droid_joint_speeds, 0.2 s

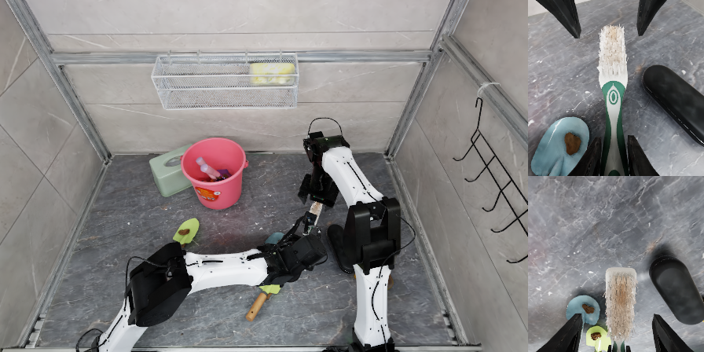R joints 12 122 113 -80 0 34, 409 -221 128, 2 1 -100, -39 -92 -2, 59. L joints -67 126 92 -13 -33 -28, 300 -178 91, 72 -31 -62, -41 -91 -3, 23. Camera -129 -64 888, 65 0 -76, -1 -100 -1

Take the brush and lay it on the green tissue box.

[-0.32, -0.47, -0.45, 0.34, -0.20, -0.64, 0.34, 0.00, 0.00, -0.04, 0.03, 0.00, 0.01, 1.00]
